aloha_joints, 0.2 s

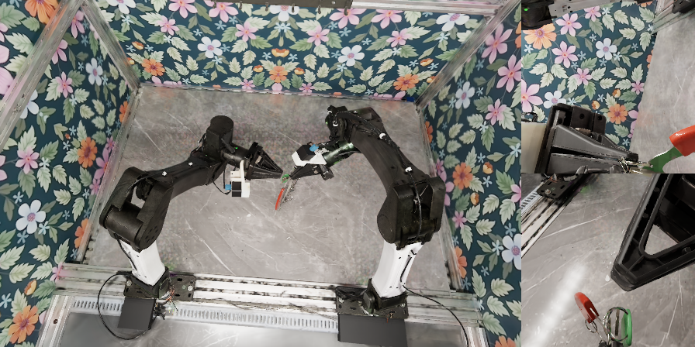R joints 17 119 103 -86 -57 -104, 308 -63 190, -38 76 -52, 90 44 -2, 1. L joints -23 110 62 33 85 92, 301 -9 214, -34 -94 -4, -20 12 -97, 13. Camera -2 16 884, 41 2 -91, 7 -100 0
[-0.398, 1.912, 1.078, 0.577, 1.483, 1.605, 0.14, 0.303, 2.080, 1.805, -1.504, -0.993, -1.820, 0.01]

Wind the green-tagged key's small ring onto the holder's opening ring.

[-0.409, 1.922, 1.062, 0.583, 1.446, 1.583, 0.13, 0.307, 2.076, 1.807, -1.498, -1.036, -1.815, 0.00]
